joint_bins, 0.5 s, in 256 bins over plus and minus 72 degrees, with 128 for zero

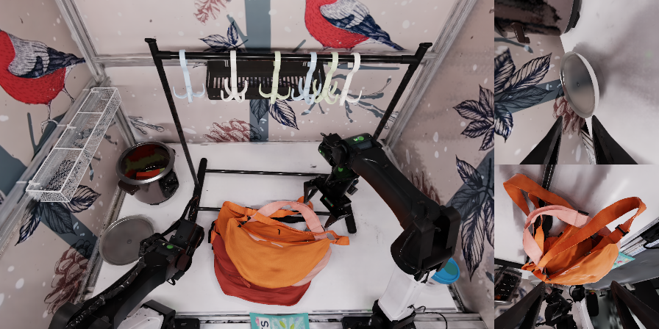R joints 20 104 103 -94 -21 79, 273 -140 194, -19 32 -93, -87 -49 1, 89. L joints -22 60 27 -42 -56 18, 210 366 101, 44 72 -53, -29 -45 -85, 37. Camera -131 62 882, 65 0 -76, -1 -100 -1

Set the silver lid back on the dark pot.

128 128 128 128 128 128 254 124 131 124 128 124 124 103
